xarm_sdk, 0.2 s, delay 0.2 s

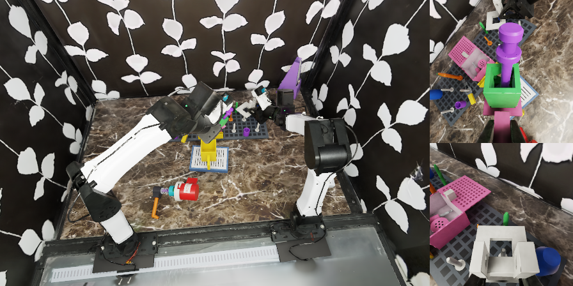R 499 -214 127, 70 52 -49, 60 -80 0, 31. L 287 -19 298, 50 -34 -79, -76 -61 -22, 13. Camera -160 3 880, 55 -4 -84, -9 -100 -1
right.set_servo_cartesian([499.1, -214.4, 126.9, 179.9, -60.9, 37.0])
right.set_gripper_position(291)
left.set_servo_cartesian([286.7, -19.2, 298.1, -164.6, -34.5, -60.0])
left.set_gripper_position(127)

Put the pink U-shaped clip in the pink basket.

right.set_servo_cartesian([504.4, -212.5, 121.4, 177.8, -61.2, 39.4])
right.set_gripper_position(0)
left.set_servo_cartesian([286.6, -19.2, 298.1, -164.6, -34.6, -59.9])
left.set_gripper_position(0)
